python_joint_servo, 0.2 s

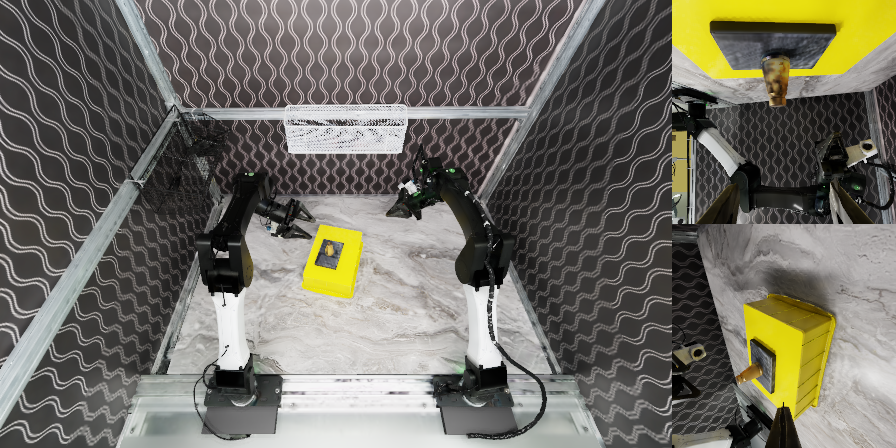R joints 8 136 136 -74 -44 24, 487 -117 189, 10 73 -68, -12 -67 -73, 0. L joints -3 127 121 -89 57 -80, 410 143 213, -9 -84 -54, 99 -14 5, 59. Camera -122 57 889, 63 0 -78, 0 -100 0
right.servo_j([0.147, 2.372, 2.374, -1.293, -0.775, 0.415])
right.gripper.move(0.000)
left.servo_j([-0.057, 2.222, 2.119, -1.555, 0.996, -1.394])
left.gripper.move(0.059)

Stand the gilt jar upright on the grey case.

finish()
